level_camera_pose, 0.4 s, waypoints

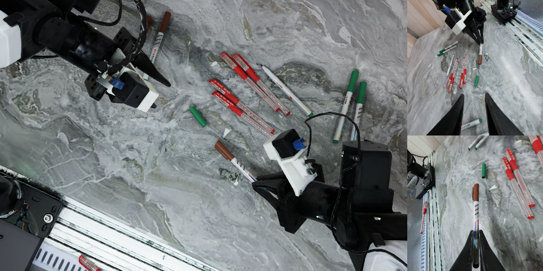R 97 695 18, -70 67 25, 66 47 59, 9. L -74 612 157, 71 61 -35, -60 27 -75, 34. Camera 746, 0 99 14, 100 0 0
R524674254430567525566547559009 L482653289571561465440527425034

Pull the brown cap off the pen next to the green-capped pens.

R517667254418553522556566550000 L491662277564562454428526436035
